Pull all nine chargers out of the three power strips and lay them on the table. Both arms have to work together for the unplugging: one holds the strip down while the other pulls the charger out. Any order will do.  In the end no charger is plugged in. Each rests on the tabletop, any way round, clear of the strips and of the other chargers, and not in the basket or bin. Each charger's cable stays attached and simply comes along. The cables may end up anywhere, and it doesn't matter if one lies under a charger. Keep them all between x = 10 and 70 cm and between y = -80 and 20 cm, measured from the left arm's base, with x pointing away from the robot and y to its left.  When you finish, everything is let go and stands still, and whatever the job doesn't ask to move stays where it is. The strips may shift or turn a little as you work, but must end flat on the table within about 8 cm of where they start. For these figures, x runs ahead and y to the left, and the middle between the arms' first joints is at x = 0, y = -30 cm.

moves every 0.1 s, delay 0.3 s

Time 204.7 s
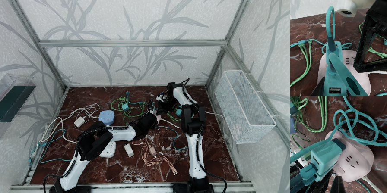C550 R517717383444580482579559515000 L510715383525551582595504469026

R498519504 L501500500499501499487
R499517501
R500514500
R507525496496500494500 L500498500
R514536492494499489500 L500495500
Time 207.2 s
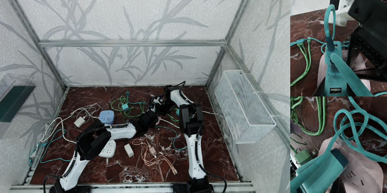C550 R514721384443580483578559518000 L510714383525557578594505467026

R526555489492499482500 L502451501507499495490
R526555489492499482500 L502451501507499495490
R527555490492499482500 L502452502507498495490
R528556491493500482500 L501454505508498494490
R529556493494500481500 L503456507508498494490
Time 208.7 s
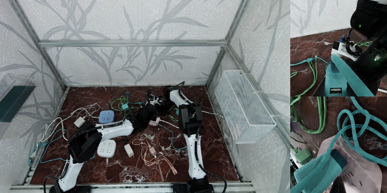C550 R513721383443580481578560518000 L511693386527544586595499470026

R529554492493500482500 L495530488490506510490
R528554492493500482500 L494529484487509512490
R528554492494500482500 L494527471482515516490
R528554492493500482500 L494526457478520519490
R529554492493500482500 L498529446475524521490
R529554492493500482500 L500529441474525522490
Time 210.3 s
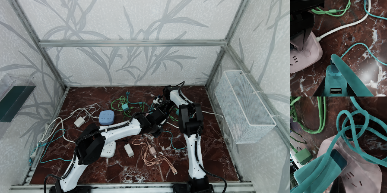C550 R513721383443580481578560518000 L521711356532587537564509424026

R506507499499500497500 L505502483492510505490
R503503499499500498500 L508501487494508503490
R502500500500500499500 L508501487495507502490
R502500500 L505499488495505501490
R503498500 L504502488496504501490
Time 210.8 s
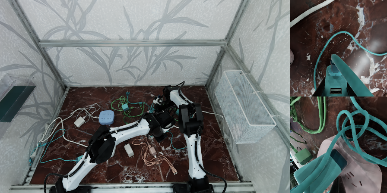C550 R513721383443580481578560518000 L525719350526595520550504414026

R503495500 L503505488496503500490
R503493500 L503507488496503500490
R504490501 L503507488496502500526
R504488502 L503507488496502500526
R504486503 L503506489496502500519
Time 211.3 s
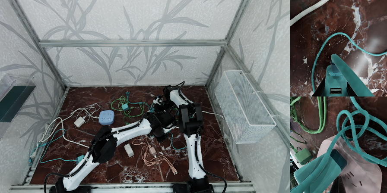C550 R513721383443580481578560518000 L526720349525595518547504412026

R504488503 L503500492497502499500
R504491502 L504494495
R504493502 L503493497
R504493503 L503493497
R504493503 L502493498
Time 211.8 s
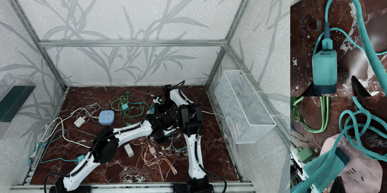C550 R513719382443580480578560517000 L526723347524596515546502411050

R504493503 L502493499
R504494503 L501493500
R504495502 L501493501
R503496502 L501493501
R502496501 L501494501
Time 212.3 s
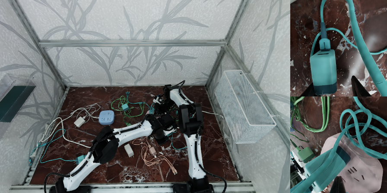C550 R513718383444580480578560517000 L526723346525596513545500411050

R501496502 L501495501
R501497501 L501495501
L501495501
L501495501
L501496501
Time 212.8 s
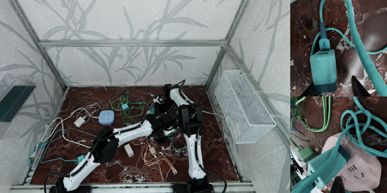C550 R513717383444581481579559518000 L526723346525596513545500411050

L501496501
L500496501
L501496501
L500497501
L500497501
L500498501
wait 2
L499502500
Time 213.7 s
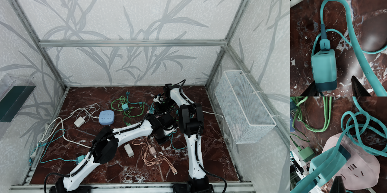C550 R514717383444581481579559518000 L527722346526596513545500411050

L499502500
R500501500499501501500 L498496500
R501500500499502503500 L497491500
R503499502499504506500 L495477499
R504498502498506509500 L492463498
R501497502499506509500 L494467499
R500494504499506510500 L492462500504495498500
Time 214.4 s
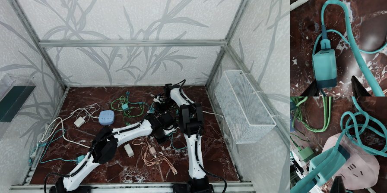C550 R514717383444580481579559517000 L526720346526596513545500411050

R500492506499507512500 L488463501506491496500
R499492506499506511500 L487473501505491497500
R501493505499506512500 L488471504507488495500
R503492506499507513500 L491470509510485492500
R501493505499506512500 L491479508508486494500
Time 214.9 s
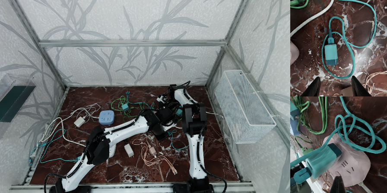C550 R517716385436575485574566511000 L523703345529594519548502412050

R502491506499507512500 L490476515510484492500
R502490507499507513500 L488473522512483490500
R500491505499506512500 L487481521510484492500
R501491506499506513500 L485488531511483490500
R502491506499507514500 L483496540513482489500
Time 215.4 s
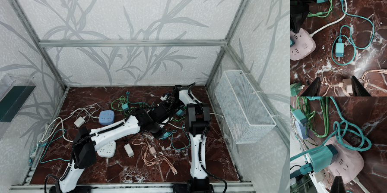C550 R520715387428568490568573505000 L519691346533588533561507421050

R500491505499506512500 L483504539510484491500
R500492505499506512500 L485510543512483490500
R499491505499506513500 L490513545514482487500
R498491504500505512500 L492512537512485488500
R497492503500505511500 L493514541513484487500
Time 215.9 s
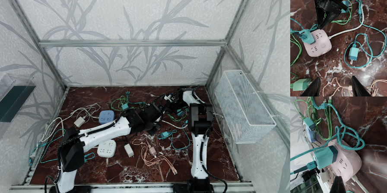C550 R523713389421561496561579500000 L512690355534581548573510433050

R497492503500504509500 L496512543515483486500
R496492503500503508500 L496513539514484487500
R496493503500502507500 L497515536513485489500
R497495502500501506500 L499517533511486490500
R497495501500501505500 L499522530509487492500
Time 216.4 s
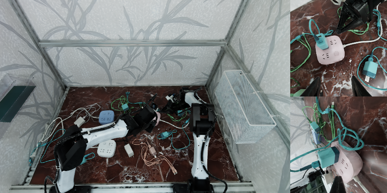C550 R523712390416554499554584496000 L508696365533570564584509447050

R497496500500501505500 L497527526507488494500
R497497500499501504500 L495528522505490496500
R498498500 L495525520504491496500
R499498501 L495523519505491496500
L495523518505490496500
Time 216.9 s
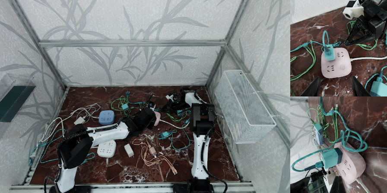C550 R523711390414551500551586496000 L509698372532559574590506457050

L495525517505489496500
L495525516504490497500
L495523512503492498500
L495521509502494499500
L495520507501495500500
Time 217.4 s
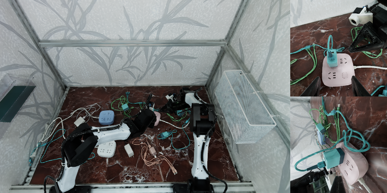C550 R522711390413550501549587495000 L509700377529553580593503464050

L496521506500496500500
L496523505499496501500
L496523505499497501500
L496521504499497501500
L496513503
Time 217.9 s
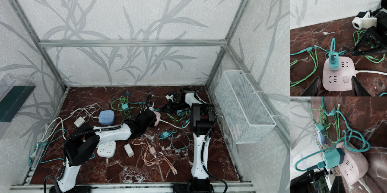C550 R522711390413550501549587495000 L509700378528550582594502467050

L497503503
L498497503
L499497502
hold
hold
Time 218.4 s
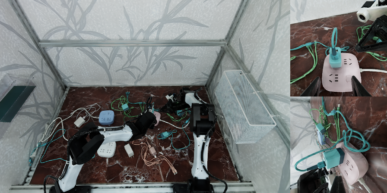C550 R522711390413550501549587495000 L508705378525552582595503469050

hold
L501502503
L502504506500501501500
L505509515
L509515524500503500500
L514516530500503500500
L516514531500504499500
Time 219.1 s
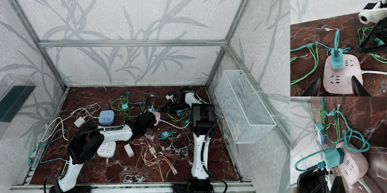C550 R522711390413550501549587495000 L507706380524551582595503470050

R499503500 L517508524501505499500
R497505500 L515503516501505499500
R491513500 L513499508501505499500
R485520500500501499500 L512496505501504499500
R481527498 L510495503501504499461
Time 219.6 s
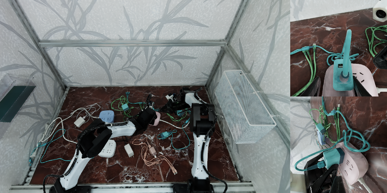C550 R522711391413550501549587495000 L509714391523552582596503471050

R476529498 L509495502501504499461
R479522501 L508496502501503500479
R484518503 L508497502501503500487
R491521502 L507497502500503500487
R494526500 L506497500500502500487
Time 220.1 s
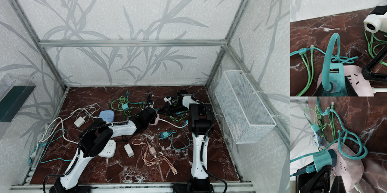C550 R518717390413550501549587494000 L510714391524552582595503470026

R495525497 L503497500
R495524496 L502497500
R499534489493500494500 L502494500501500499490
R502545482488500490500 L502492501
R505554475484501486500 L502490501502500498490
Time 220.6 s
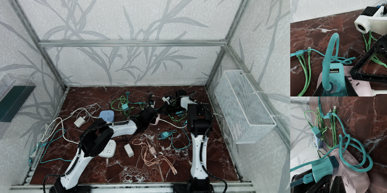C550 R516718392413549504549587497000 L512714392526552581595503468026

R507558471482501483500 L502487501502500497490
R507555472482501484500 L502487502502500497490
R506554472483500485500 L502484502503499497490
R506554473484500485500 L503482503503499496490
R506554473484500485500 L503478503504499496490
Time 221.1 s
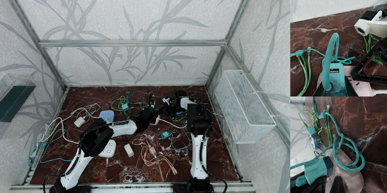C550 R517720392415552504552585495000 L512714392526553581594503467026

R506554473484500485500 L503475504504499495490
R506554473484500485500 L504471504505499495490
R506554473484500485500 L505466505506499494490
R506554473484500485500 L505461506507499493490
R506554473484500485500 L506457507507499492490
R506554473484500485500 L506454507508499492490
R506554473484500485500 L506451508508499491490
R506554473484500485500 L506448508509498491490
R506554473484500485500 L507446508509498490490
R506554473484500485500 L507443509510498490490
R506554473484500485500 L507441509511498489490
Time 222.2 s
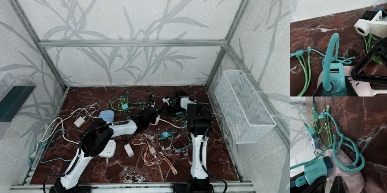C550 R517720392415552504552585495000 L512714392526553581594504467026

R506554473484500485500 L507441509511498489490
R506554473484500485500 L507441509511498489490
R506554473484500485500 L507441509511498489490
R506554473484500485500 L507441509511498489490
R506554473484500485500 L507441509511498489490
R506554473484500485500 L507441509511498489490
R506554473484500485500 L507442509511498489490
R506554473484500485500 L507443509511498489490
R506554473484500485500 L507446509510498489490
R506556473484500485500 L507451509510498489490
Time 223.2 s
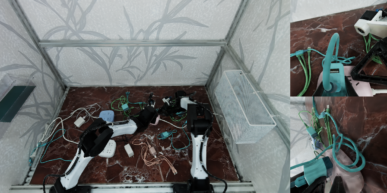C550 R517720392415552504552585495000 L512714392526553581594504467026

R507556474484500485500 L507453510510498489490
R507557474484500484500 L508455510510498489490
R508557474484500484500 L508457510509498489490
R508558475484500483500 L509460510509498489490
R509559475485500483500 L509462511509498489490
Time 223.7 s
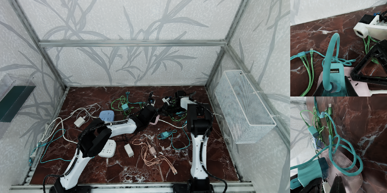C550 R516719391414551503550586495000 L511711391525553581594505467026

R510560476485501482500 L510465511509498488490
R510562475484501482500 L510468511509499488490
R510564474484501481500 L510470510509499488490
R510566474483501481500 L511472510509499489490
R511567474483500481500 L511474509509499489490
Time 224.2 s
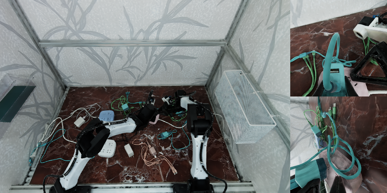C550 R516717391413549503549587495000 L511708392525553581594506468026

R511567473483500481500 L511476509509500489490
R511568473483500481500 L510477509509500490490
R511568473483500481500 L510480509508501490490
R511568473483500481500 L511481508508501491490
R510568472483500481500 L511483508508501491490
